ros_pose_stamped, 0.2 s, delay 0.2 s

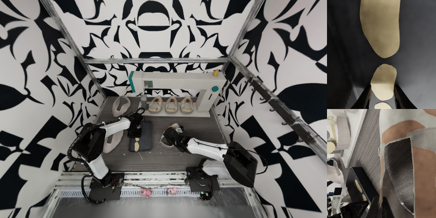R 259 -92 83, 65 30 -70, -55 -46 -70, 5. L 277 146 16, -1 0 -100, -2 -100 0, 32. Camera -71 -41 802, 62 -5 -78, -7 -100 1
right_pose: {position: {x: 0.2588, y: -0.0917, z: 0.0833}, orientation: {x: -0.820, y: 0.424, z: -0.237, w: 0.303}}
right_gripper: {position: 0.0047}
left_pose: {position: {x: 0.2769, y: 0.1460, z: 0.0158}, orientation: {x: -1.000, y: 0.010, z: 0.007, w: 0.001}}
left_gripper: {position: 0.0321}

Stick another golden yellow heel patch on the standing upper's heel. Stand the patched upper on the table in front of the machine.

right_gripper: {position: 0.0000}
left_pose: {position: {x: 0.2779, y: 0.1365, z: 0.0853}, orientation: {x: -0.996, y: -0.029, z: -0.059, w: -0.060}}
left_gripper: {position: 0.0263}
